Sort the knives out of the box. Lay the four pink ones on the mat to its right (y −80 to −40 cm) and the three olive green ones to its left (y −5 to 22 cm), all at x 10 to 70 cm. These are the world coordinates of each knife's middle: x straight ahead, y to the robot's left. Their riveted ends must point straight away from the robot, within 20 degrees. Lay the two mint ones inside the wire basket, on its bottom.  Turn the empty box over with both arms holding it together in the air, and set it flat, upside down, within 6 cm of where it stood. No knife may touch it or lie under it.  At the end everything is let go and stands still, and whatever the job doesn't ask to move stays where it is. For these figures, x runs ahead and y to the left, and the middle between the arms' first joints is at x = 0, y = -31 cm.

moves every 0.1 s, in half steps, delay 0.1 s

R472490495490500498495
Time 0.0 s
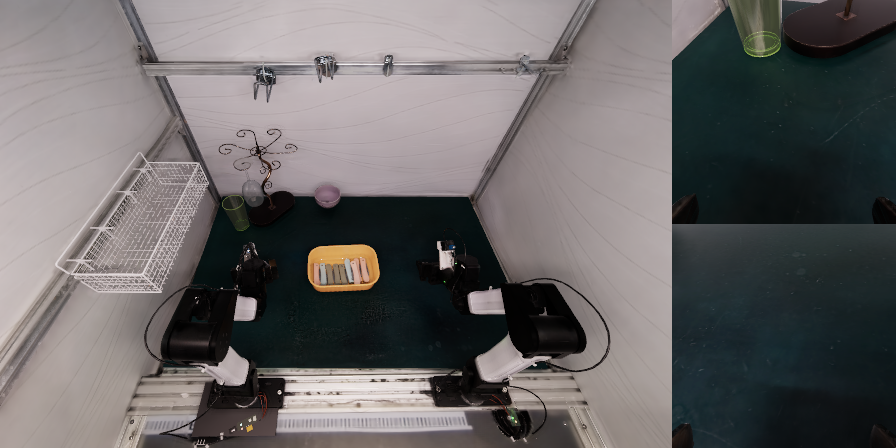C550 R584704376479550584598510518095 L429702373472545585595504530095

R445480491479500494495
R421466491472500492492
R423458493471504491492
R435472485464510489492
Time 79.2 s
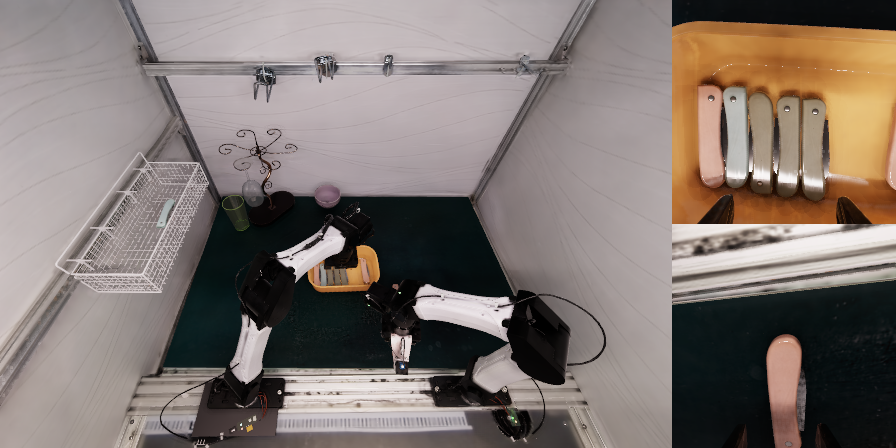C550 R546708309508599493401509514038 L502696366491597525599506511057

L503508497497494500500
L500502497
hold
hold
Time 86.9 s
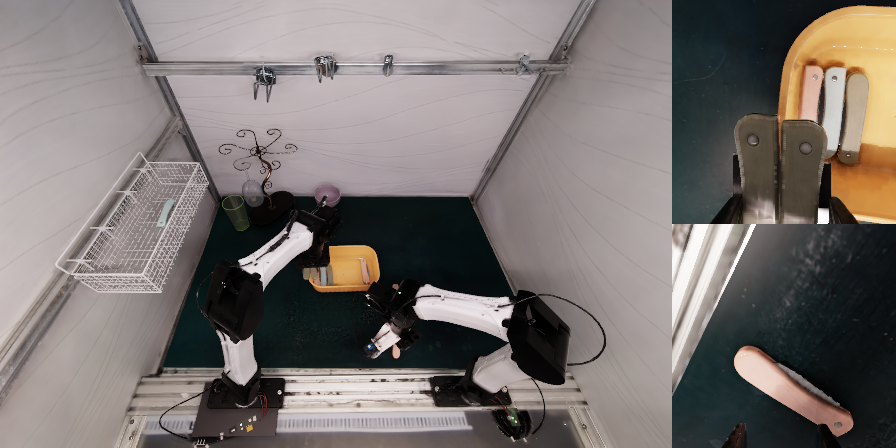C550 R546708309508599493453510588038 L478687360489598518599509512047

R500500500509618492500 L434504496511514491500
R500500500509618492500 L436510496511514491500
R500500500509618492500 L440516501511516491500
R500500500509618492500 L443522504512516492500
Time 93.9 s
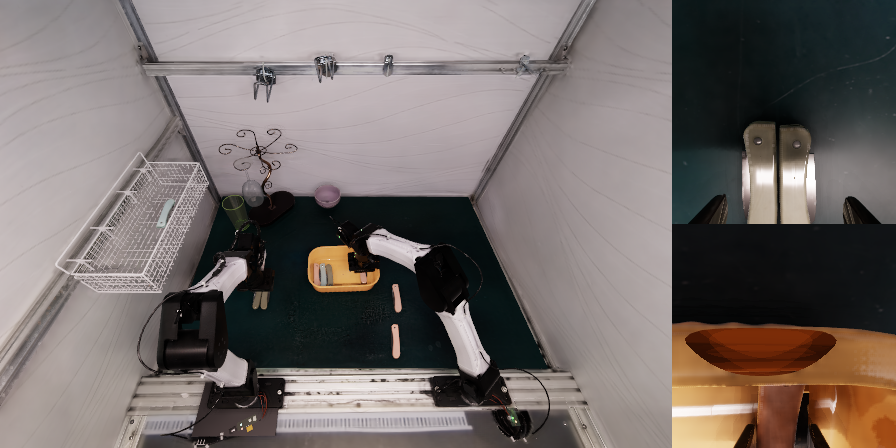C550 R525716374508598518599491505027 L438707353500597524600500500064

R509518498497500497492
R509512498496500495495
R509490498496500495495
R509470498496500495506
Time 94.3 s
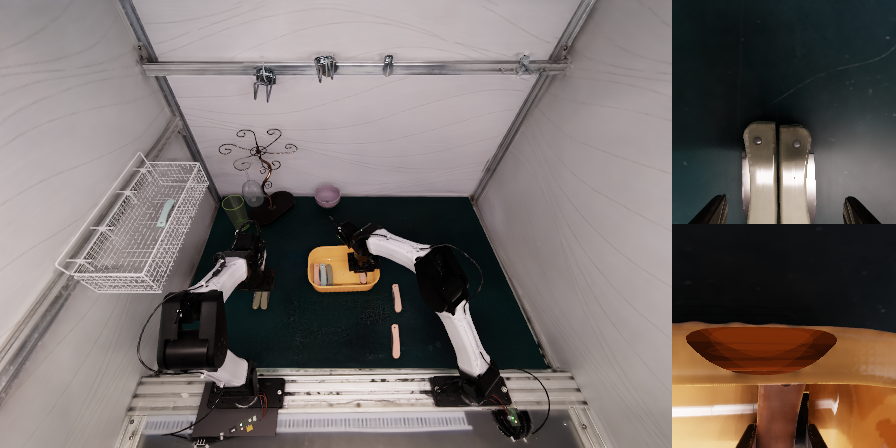C550 R525716374508598518599491506026 L438707353500597524600500500064

R509430498
R506392498
R505360496
R508348491
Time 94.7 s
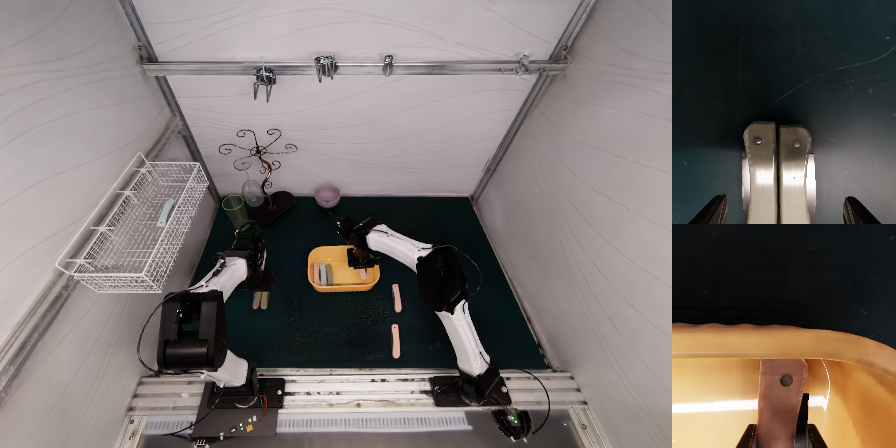C550 R524709375508598518599491505026 L438707353500597524600500500064

R516388481496498495500
R522434473494498492500
R528478468489498491500
R522480473492498491500
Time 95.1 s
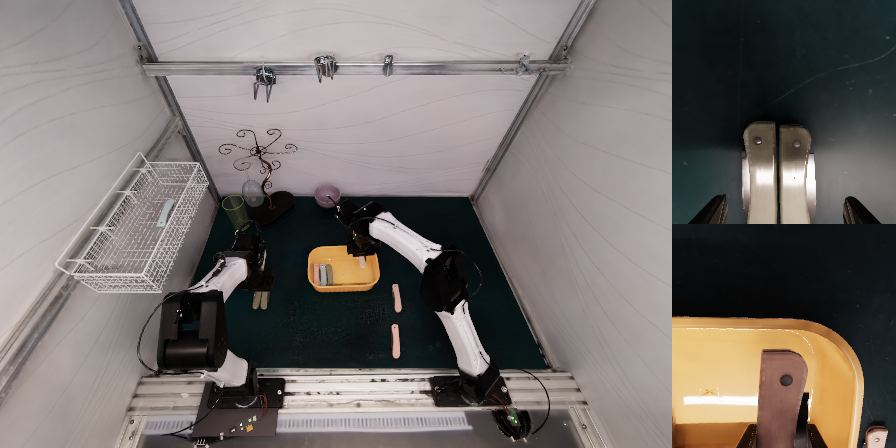C550 R523695377507598519600492505026 L438707353500597524600500500064

R516478481496500495500
R514476485
R509476489
R505476493
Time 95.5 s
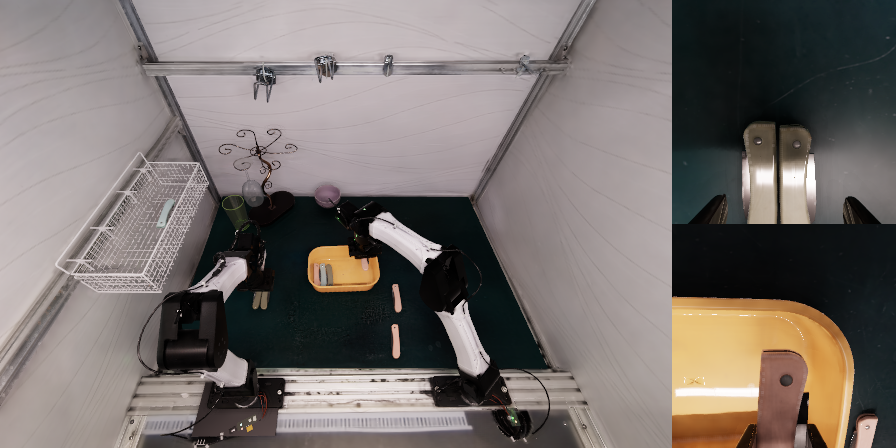C550 R525696374510598516599489506026 L438707353500597524600500500064

R502476499
R498478501
R497484503
R495490504
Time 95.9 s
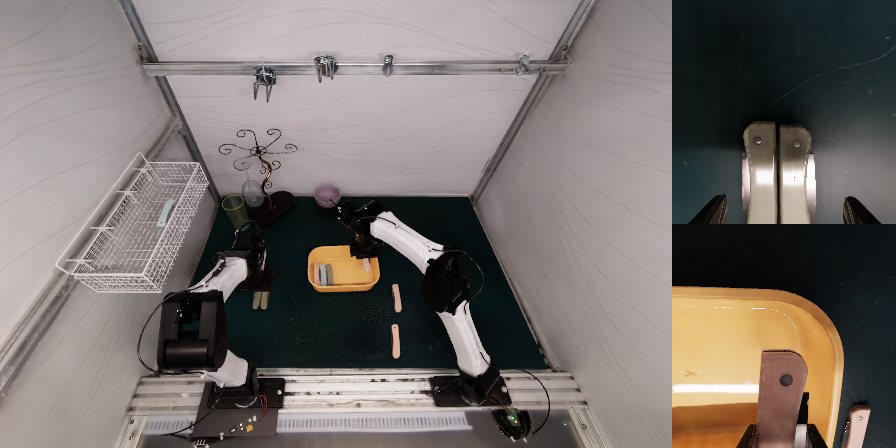C550 R526694373511598516599488506026 L438707353500597524600500500064

R495496504
R497500503
R497500503
R495500504
R497500503
R497500503
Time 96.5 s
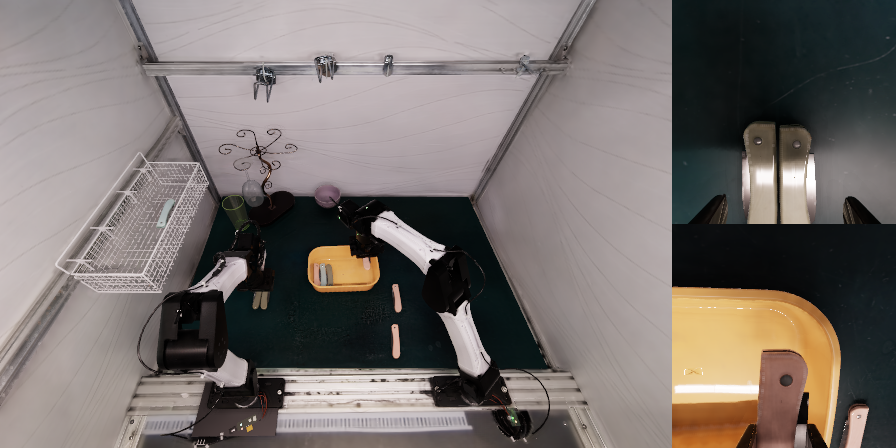C550 R526693374510598517599489506026 L438707353500597524600500500064

hold
hold
R518486506 L525486505498500501495
R538470510498502504500 L552470511500498503495
R556456516500502506500 L571458513500494503492
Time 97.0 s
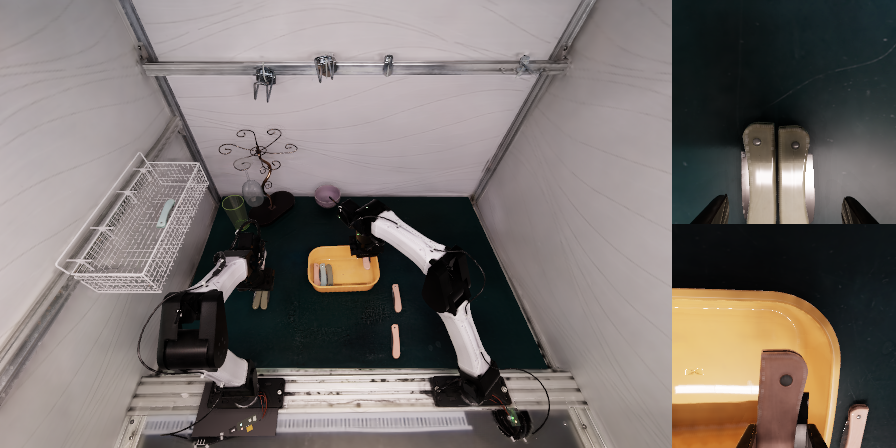C550 R526693374510598517599489506026 L438707353500597524600500500062

R550456512498502507500 L555468503497490503492
R553478507497502508500 L547476497493484504492
R552506503495500510500 L549478495491484505492
R559526502492500509500 L560472499492484506492
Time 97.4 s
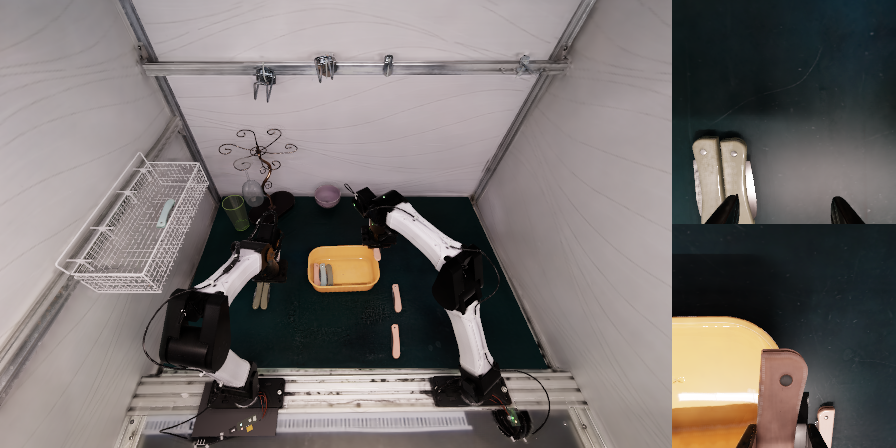C550 R535686378508598520600491502026 L450700357501596527600500497051

R545526506493498511500 L548476498494486505492
R532540512496498511500 L546484498494484505492
R521556509499496511500 L550492497492482506492
R521572506499496511500 L562492502494482508493
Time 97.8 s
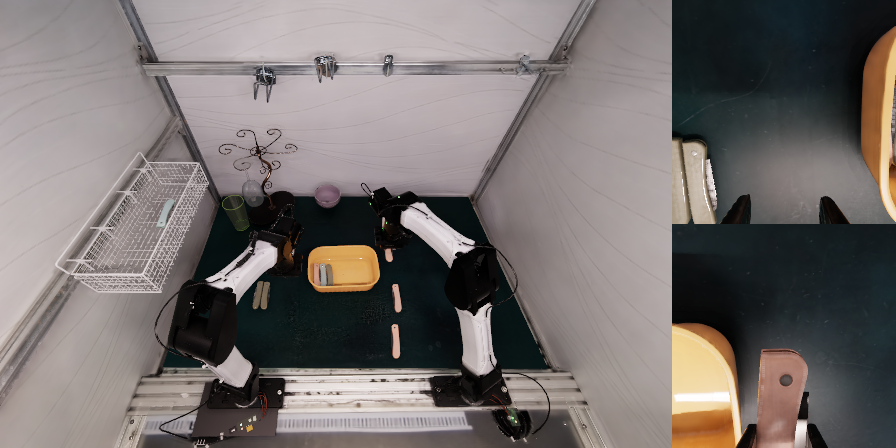C550 R545689379507598517600493500026 L462695359500597526600501498039

R515560508499498511500 L551492498495484507500
R511558517502498512500 L548498501495484507500
R507562518503498513500 L549506502494482508500
R509578511501498510500 L562510508495482510500
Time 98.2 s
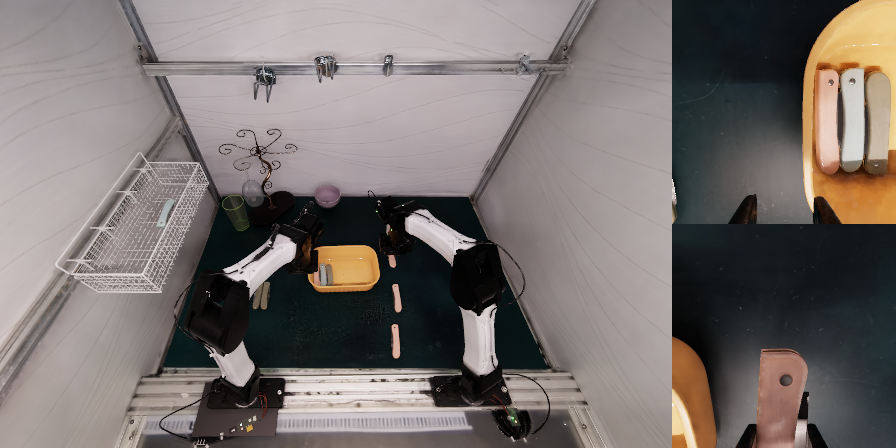C550 R550699379505599516600495500026 L474694361497597525600502502032

R508564506499498508500 L549512502497486508500
R499556508501498510500 L548512501497486508500
R492558506499498508500 L548512504498484510500
R492564499498498507500 L556512510498484510500
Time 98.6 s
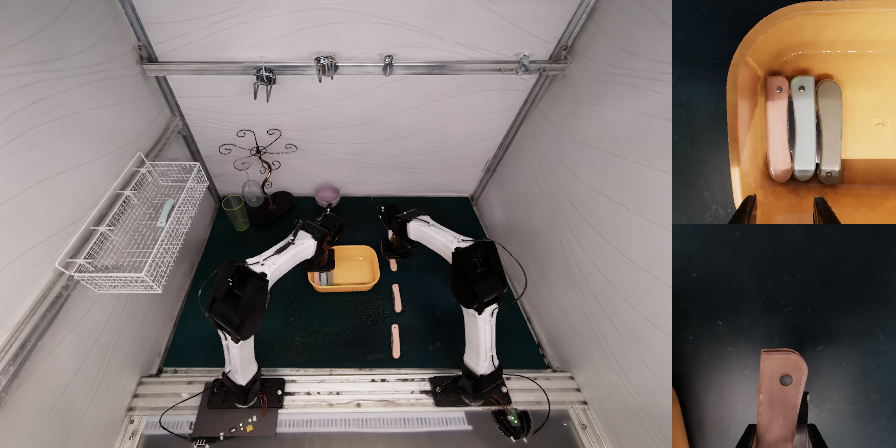C550 R552706380504599517600496499026 L485695363496597524600504504032

R493562495495498504500 L546516505498486510500
R495562494494498505500 L519512494497488508500
R495562494493498504500 L491506492497488508500
R495558491491498502514 L481502493498490507500
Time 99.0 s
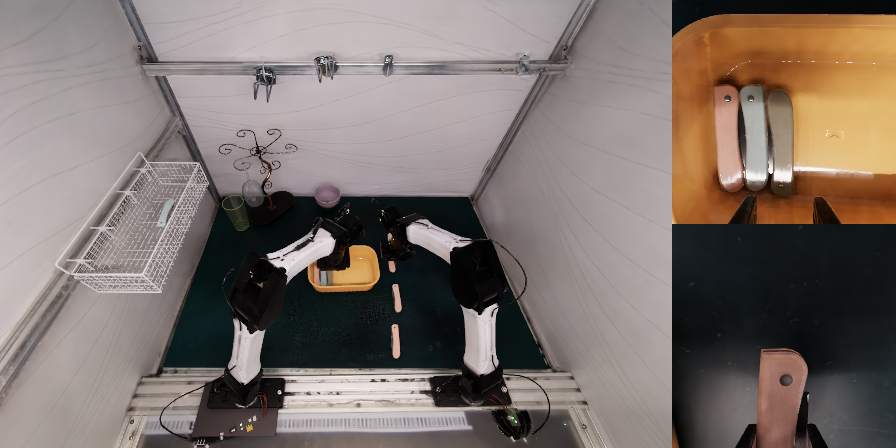C550 R551710382502598520600498500026 L496697365494597524600505507032

R498552488488498502512 L480502496499492508500
R500544487488498502507 L482502497499492508500
R500542484488498502500 L482502497498492507500
R500542484488498502500 L485502497500494506500
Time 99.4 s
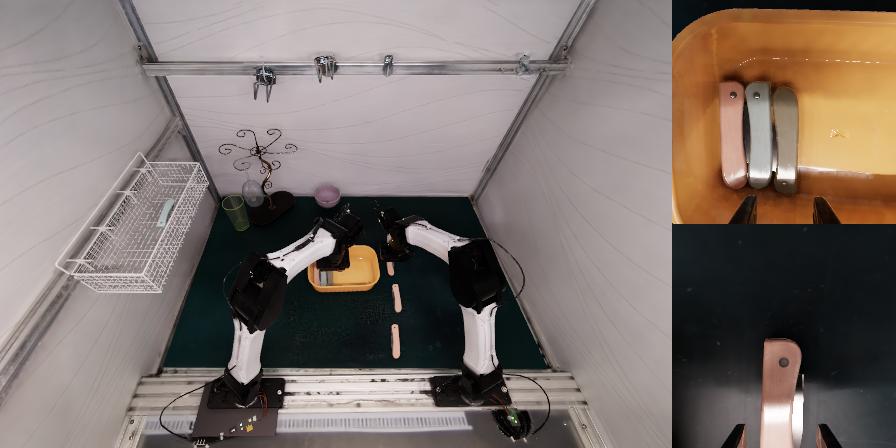C550 R551712382501598520600499500038 L495697365492597523599506509032

R500542484488498502500 L489502499
R500524484490498501500 L492502499
R501500489493500501500 L494502500
R500476494 L496502498
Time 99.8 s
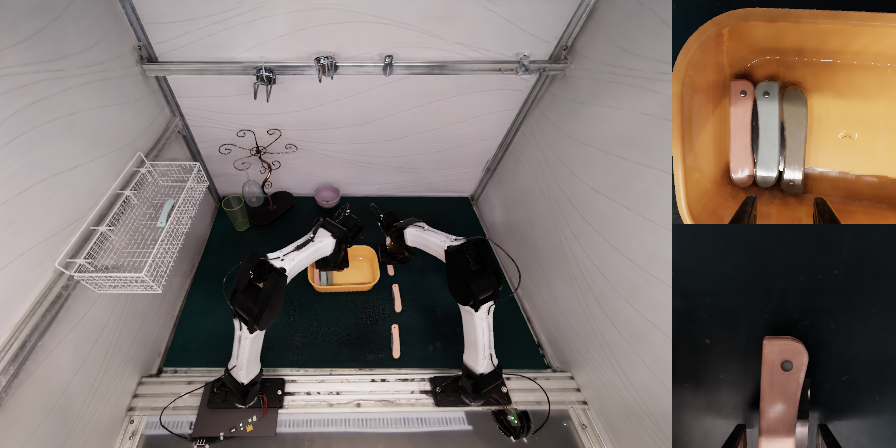C550 R551716381501599517600499500038 L494697364490597523599508511032

R500466497
R498460501
R498456504
R500454506
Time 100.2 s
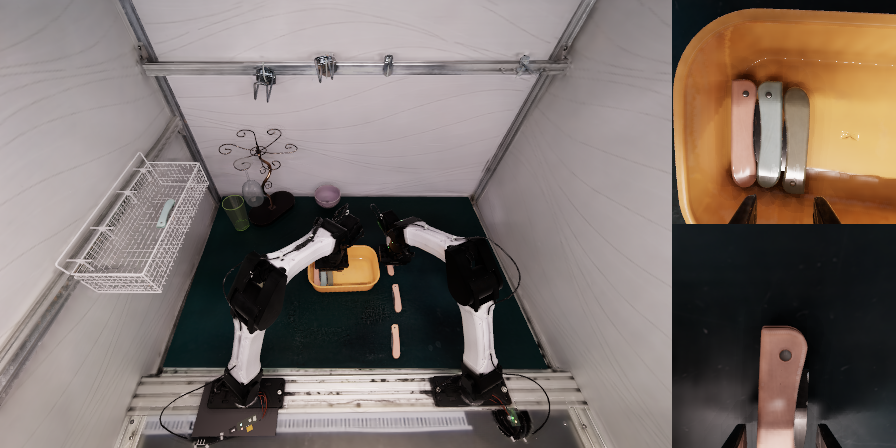C550 R551715380501599514600499501038 L494697364489597523599508511032

R500454503
R498452504
R498456504
R500456506
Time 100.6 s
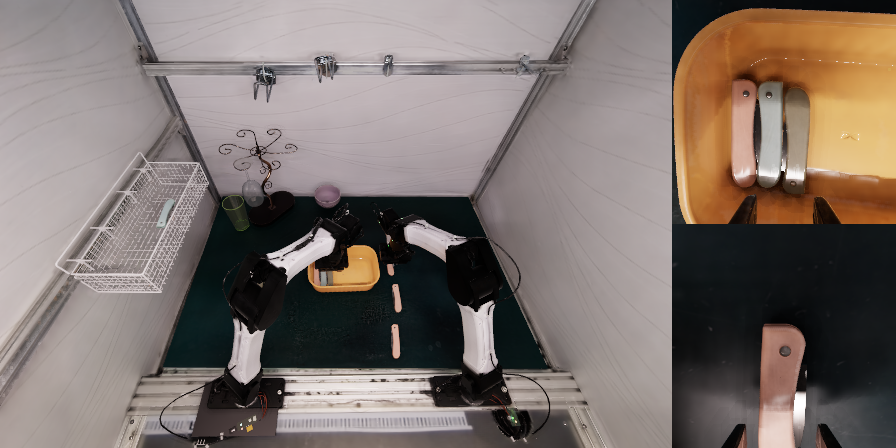C550 R551714380502599514600498501038 L494697364489597523599508511032

R498460507505500503500
R498462507505500503500
R498462507505500503500
R498462507507500502500
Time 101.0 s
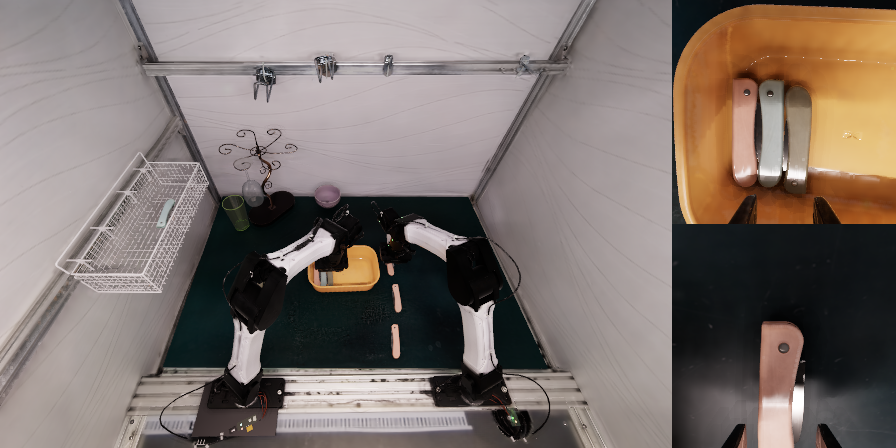C550 R551713380502599513600498501038 L494697364489597523599508511032

R498466507507500502500
R498474504505500503500
R500486503
hold
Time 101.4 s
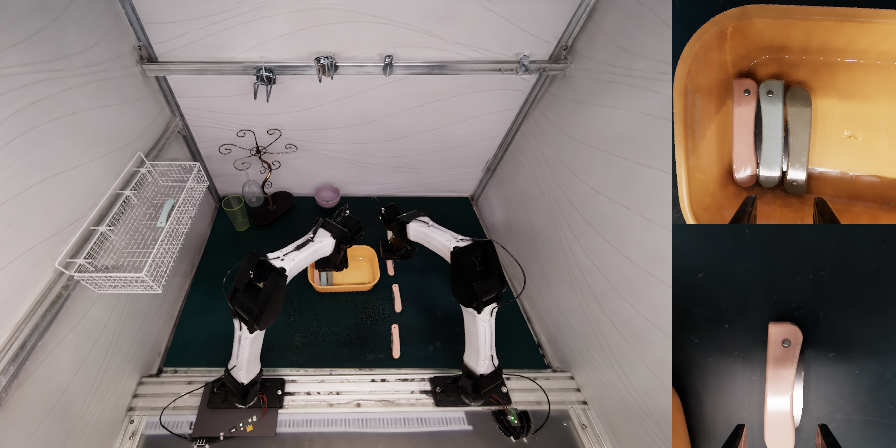C550 R551708381500599516600500501038 L494697364489597523599508511032

R500506500
R499506498
R499506498
R499506498
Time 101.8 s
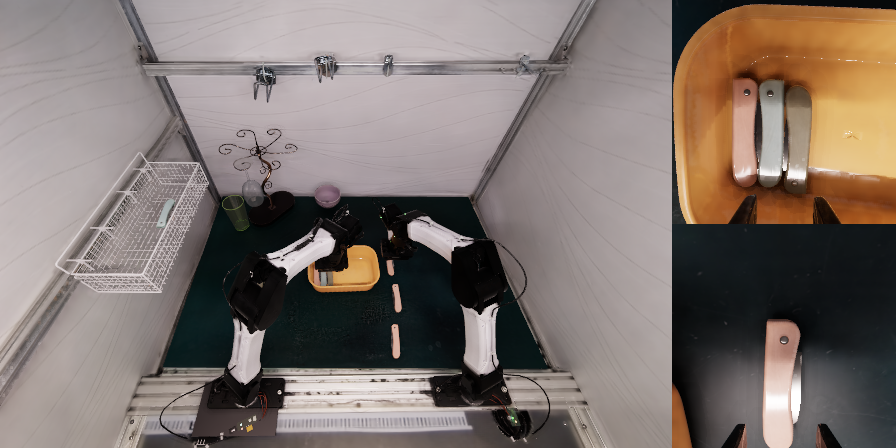C550 R551708380500599516600500500038 L494697364489597523599508511032

R500506500
R500504500
R500504500
R500504500
R500504500
R500504500 L508526512500498503500
R500504500 L515552521500498506500
R500504500 L515582521500498506500
R500504500 L511600517
R500504500 L508576509
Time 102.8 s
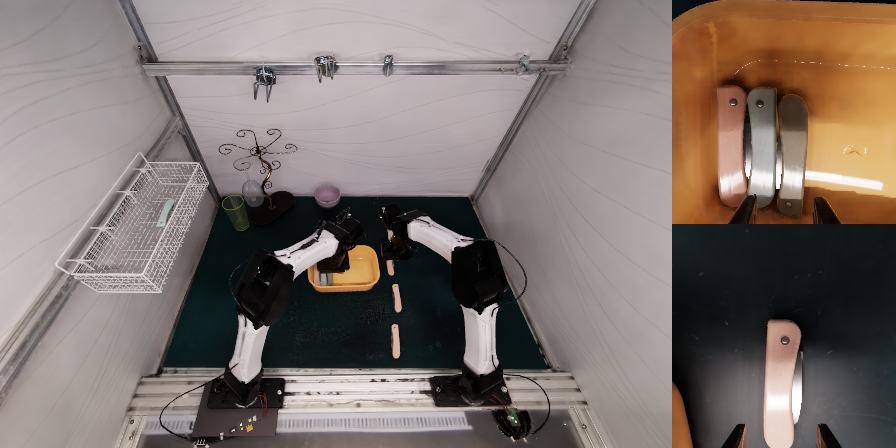C550 R551708380500599516600500500038 L495705366488597521599510511032

R500504500 L506554508
R499504498 L509540513
R500504497 L509542511
R500504497 L505548506
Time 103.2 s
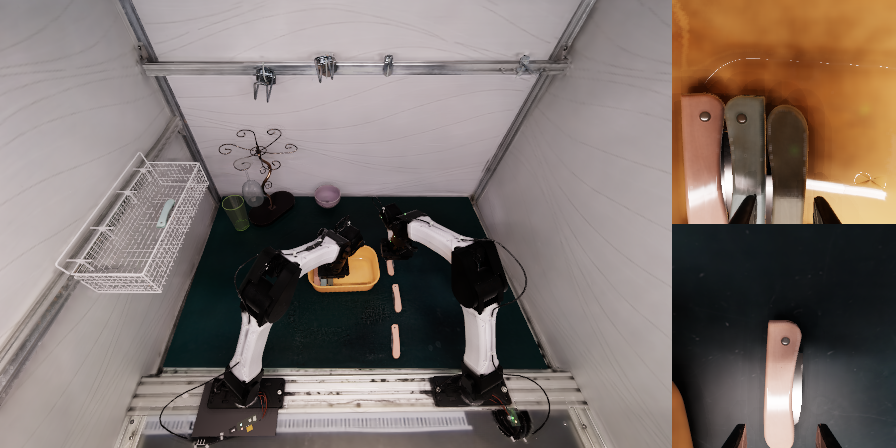C550 R551708381500599516600500500038 L495712366488597522599510511032

R500504500 L503540503
R500504497 L501530502
R500504497 L502532499
R502504499 L500532497
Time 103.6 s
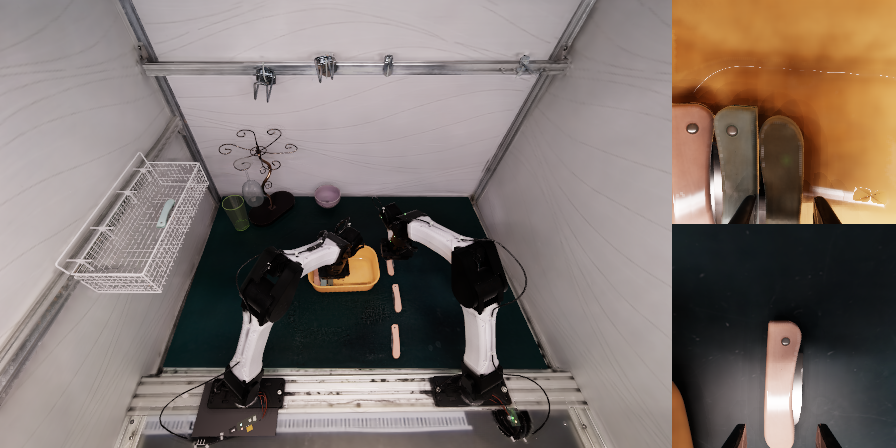C550 R551708381500599516600500500038 L495714367488596524599509511032

L500532497
R500504497 L500532494495498504500
L499532493495498504495
R502504499 L499530493494498502495
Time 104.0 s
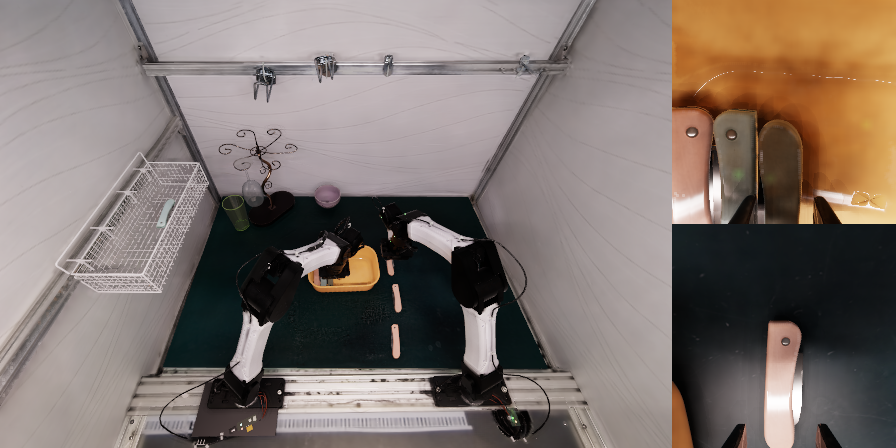C550 R551708381500599516600500500038 L495714368488596525599510512031

L501530492493498501494
L503532492493500501500
L503532492492500499495
L505532490492500499500
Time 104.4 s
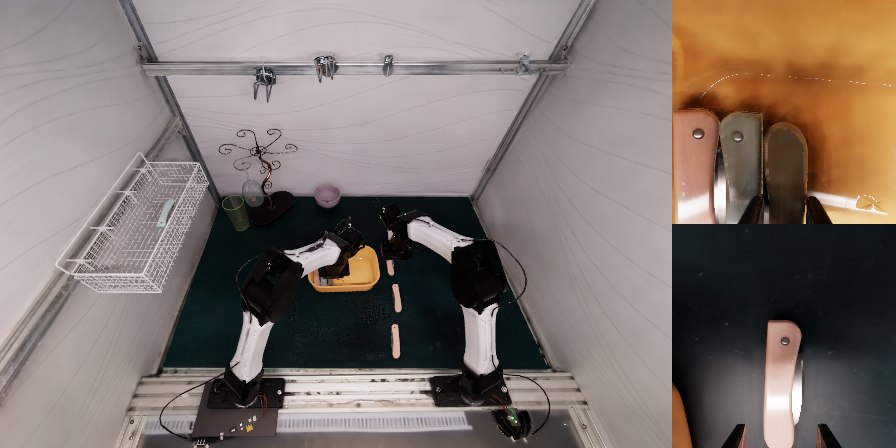C550 R551708380500599516600500500038 L495714368486596526599511513024

L505532490492500499500
L504532489492500499500
L502528487492500499495
L501526489492500499495
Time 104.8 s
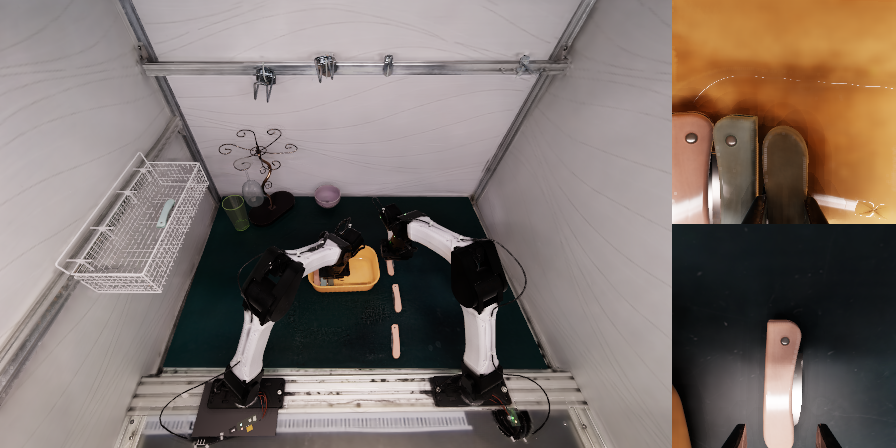C550 R551708380500599516600500500038 L495715368486596526599511513022

L501526489492500499492
L501526489492500499495
L501520489492500499495
L501514489492500499506
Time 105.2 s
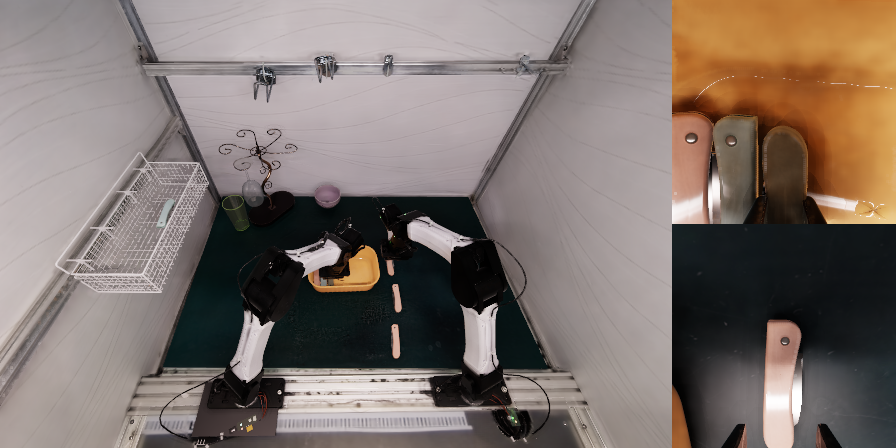C550 R551708380500599516600500500038 L495715368486596526599511513021

L501494489492500499500
L501472489492500499500
L501434489492500499500
L502394490494500500500
L500360494
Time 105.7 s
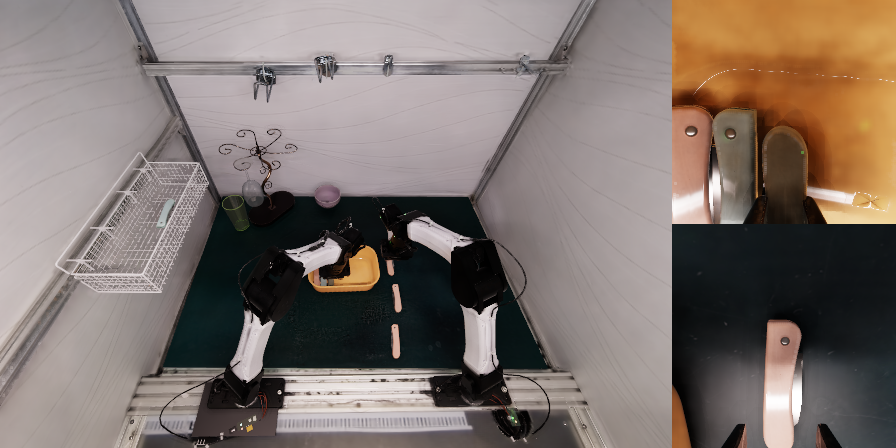C550 R551708380500599516600500501038 L495713367486596523599511512021

L499342496
L494372490
L490408482
L486440478
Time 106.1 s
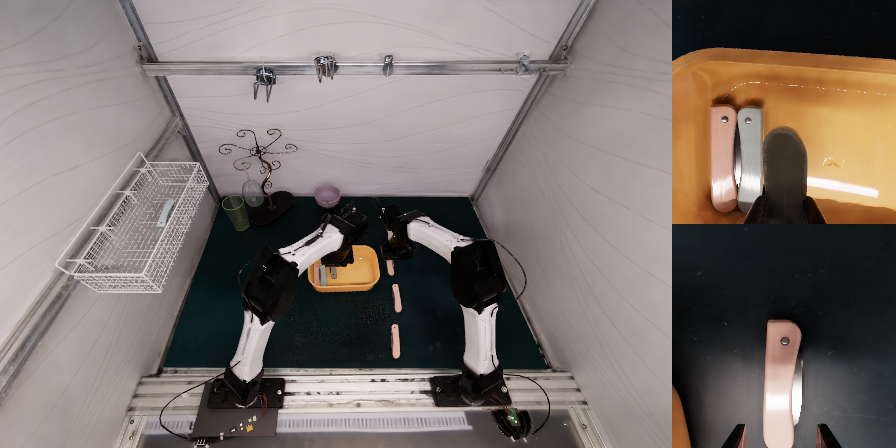C550 R551708380500599516600500501038 L497699370487596523599511512021

L490450485
L496448493
L499448496506500495500
L502450499508500494500
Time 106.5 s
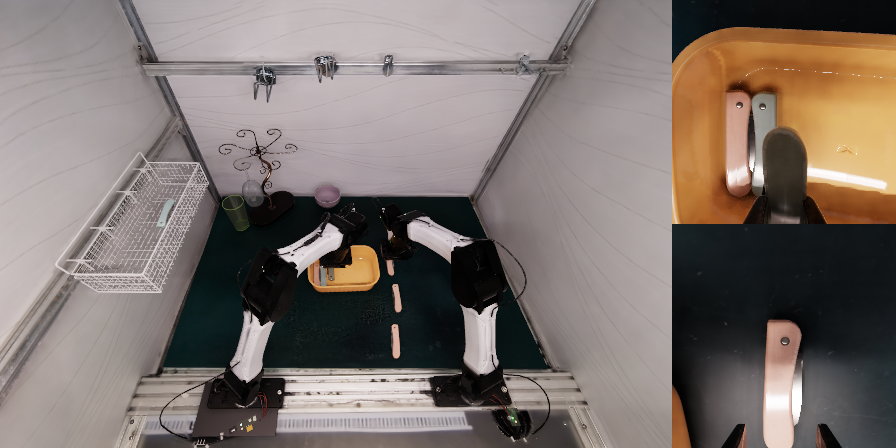C550 R551708380500599516600500501038 L496698367484597520598514512021

L504458502508500494500
L504476502505500496500
hold
L500510500
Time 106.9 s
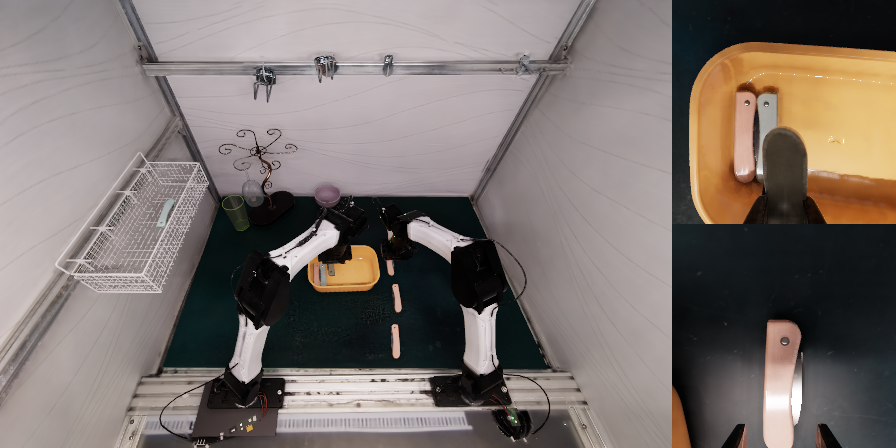C550 R551708380500599516600500501038 L496691368487596524599510513021

L499512498
L500512500
L500512500
L500510500
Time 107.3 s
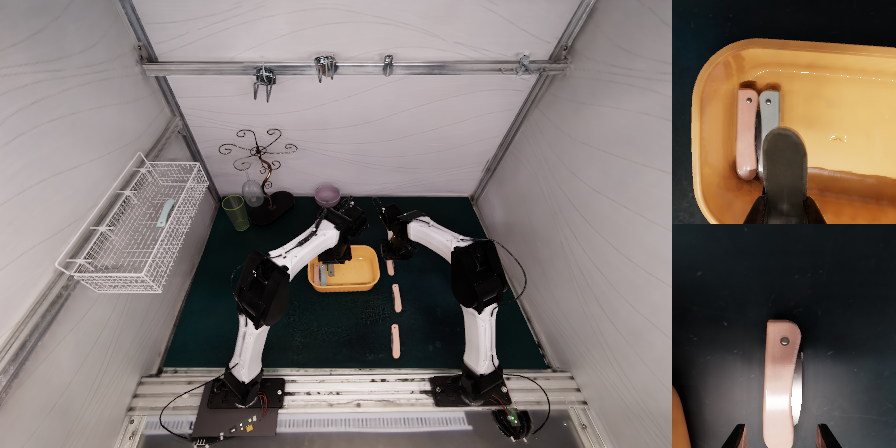C550 R551708380500599516600500501038 L495691367487596523599510513021

L500510500
L500510500
L500510500
L500510500
L480496483497488500500
L459480467497474497500
L451470461499470496500
L440450454503464492500
L431438453508458491500
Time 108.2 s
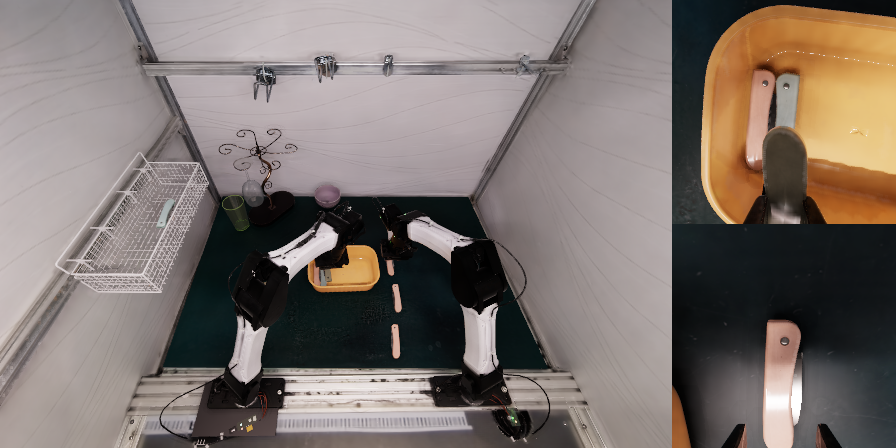C550 R551708380500599516600500501038 L492693363484597519597512521021

L438448458506462492500
L434464454503460495500
L432480448502456496500
L440488454500464497500
